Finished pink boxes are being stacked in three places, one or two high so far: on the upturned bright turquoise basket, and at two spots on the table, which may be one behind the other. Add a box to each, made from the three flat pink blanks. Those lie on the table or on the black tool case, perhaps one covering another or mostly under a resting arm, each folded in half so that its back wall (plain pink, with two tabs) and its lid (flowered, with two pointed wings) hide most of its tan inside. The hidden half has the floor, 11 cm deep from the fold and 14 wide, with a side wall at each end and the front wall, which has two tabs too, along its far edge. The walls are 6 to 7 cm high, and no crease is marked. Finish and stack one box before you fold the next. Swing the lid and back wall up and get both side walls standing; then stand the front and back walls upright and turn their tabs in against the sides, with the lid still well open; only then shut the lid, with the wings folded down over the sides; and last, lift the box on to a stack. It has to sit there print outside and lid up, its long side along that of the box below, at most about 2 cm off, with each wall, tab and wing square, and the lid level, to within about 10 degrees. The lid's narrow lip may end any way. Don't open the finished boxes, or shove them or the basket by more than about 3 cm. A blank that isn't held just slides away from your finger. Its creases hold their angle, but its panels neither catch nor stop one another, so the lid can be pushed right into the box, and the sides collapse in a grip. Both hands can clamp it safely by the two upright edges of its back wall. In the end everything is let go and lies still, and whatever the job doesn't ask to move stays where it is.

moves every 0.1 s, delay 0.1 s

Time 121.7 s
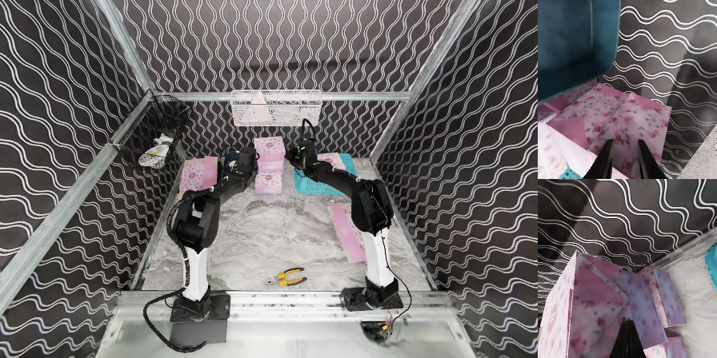C552 R523659417466543584567574489000 L481658409505541591485410541024

R487504492499496500500 L513508504499502497500
R487503492499496500500 L513509505499503497500
R484503491499495501500 L515510504499504497500
R482503490499494501500 L518509503499505497500
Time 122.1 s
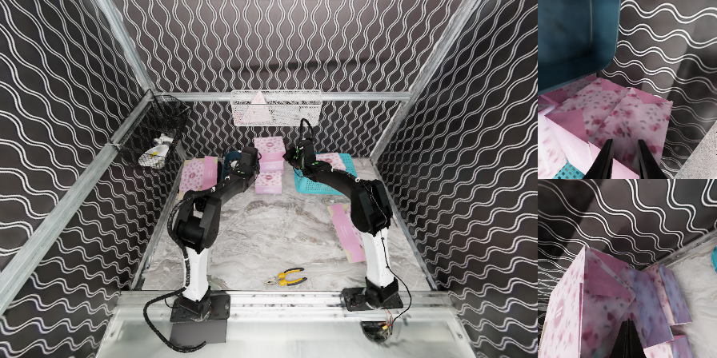C552 R522658416466543584567573490000 L483657408506541591485410541024

R479502489499493502500 L520509503499505497500
R477502488499492502500 L522508503499506496500
R477502488499492502500 L522508503499506496500
R477502488499492502500 L522508503499506496500
R477502488499492502500 L522508503499506496500
R477502488499492502500 L522508503499506497500
R478502488499493502500 L522509502499506497500
R479502489499493502500 L521508501499507497500
R479502489499493502500 L521508500499507497500
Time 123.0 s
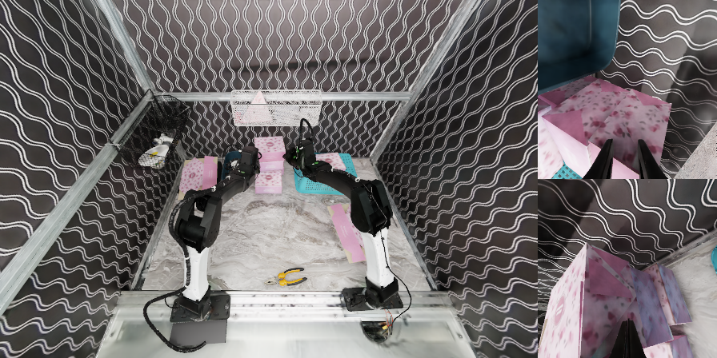C552 R522658416466543584567573490000 L483657409505541591484410541024

R479502488499493502500 L521508499499507498500
R479502489499493502500 L521507499499507498500
R479502489499493502500 L521507499499507498500
R479502489499493502500 L521507499499507498500
R479499489500493502500 L521504499500507498500
R479496489501493502500 L521501498501508499500
R480493488502493502500 L521498498502508499500
R480490488503493503500 L521496498503508499500
R480488488503493503500 L521494497504508499500
